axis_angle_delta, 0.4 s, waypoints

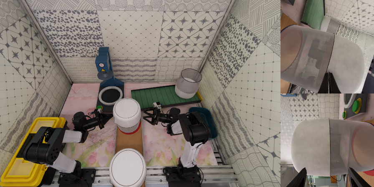R 313 -95 148, 19 98 1, -2 1 -100, 73. L 309 131 148, 44 -90 -7, 33 9 94, 3. Camera -110 -44 889, 63 -2 -77, -2 -100 1

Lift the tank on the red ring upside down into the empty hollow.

right position: -1.2 1.8 0.0; rotation: 0.00 -0.12 0.99 4.0; gripper: 7.3
left position: -0.4 -0.6 0.2; rotation: -0.02 -0.16 -0.99 1.4; gripper: 0.3
